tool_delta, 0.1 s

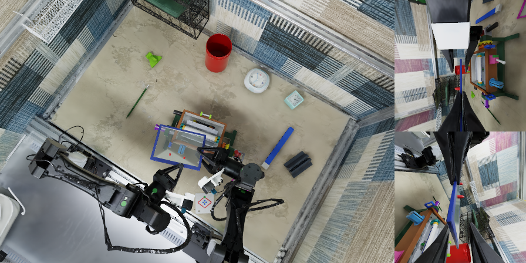R 12 938 102, -90 0 44, 15 -94 31, 36. L -56 917 51, 63 33 70, -16 94 -30, 3. Camera 1189, 0 98 18, 100 0 0

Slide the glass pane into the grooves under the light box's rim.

R501502500500500499501 L499494498501500499497
